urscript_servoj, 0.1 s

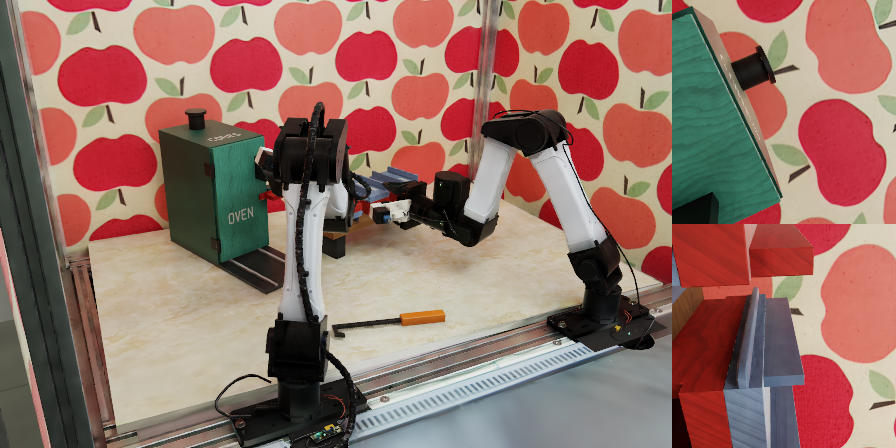R joints 24 122 44 80 8 -90, 473 -114 122, 96 28 4, -4 -1 100, 45. L joints -34 109 55 79 -54 -50, 454 160 269, 90 37 24, -8 -40 91, 92. Camera -699 577 632, 83 -40 -40, -43 -90 0
servoj([0.4245, 2.1213, 0.7683, 1.3982, 0.1366, -1.5718]) # right
rq_move(132) # right
servoj([-0.5976, 1.9085, 0.9602, 1.3875, -0.9478, -0.8666]) # left
rq_move(2) # left

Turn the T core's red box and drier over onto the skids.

servoj([0.4245, 2.1447, 0.7744, 1.3758, 0.1435, -1.5683]) # right
rq_move(129) # right
rq_move(0) # left
